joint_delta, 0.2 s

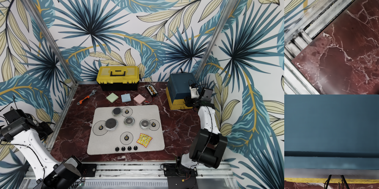R joints -22 84 64 -24 -21 -19, 405 -401 187, 74 8 -66, 11 -99 0, 51. L joints 49 57 70 -80 1 1, 135 447 228, 26 27 -93, 73 -69 0, 51. Camera -113 -64 888, 62 -1 -78, -1 -100 1

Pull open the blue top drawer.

R501499507511510513501 L500500500500500500501
